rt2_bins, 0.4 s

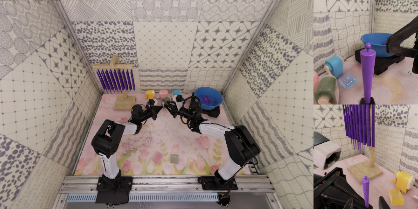R 402 -9 247, 55 84 -2, 84 -55 -1, 27. L 421 29 191, 55 -84 -2, -84 -55 1, 3. Camera -119 61 881, 63 0 -77, 0 -100 0

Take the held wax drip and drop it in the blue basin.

0 132 137 128 128 129 128 179 128 128 128 128 128 129 255
